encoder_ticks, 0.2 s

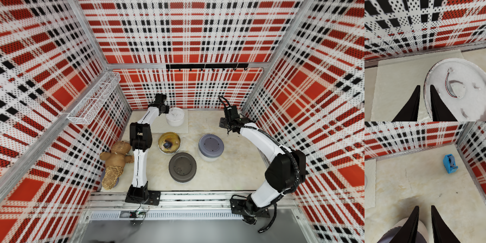R joints 20 103 86 -36 17 21, 463 -197 184, 64 -10 -76, -16 -99 -1, 24. L joints -3 135 120 -31 3 2, 626 269 128, 69 -7 -72, -10 -100 1, 21. Camera -49 62 796, 64 6 -77, 8 -100 -1
2272,3215,3027,1640,2246,2292,24,2016,3589,3412,1697,2078,2071,21

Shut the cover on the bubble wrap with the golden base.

2272,3215,3027,1640,2246,2292,24,2016,3574,3410,1700,2077,2072,22
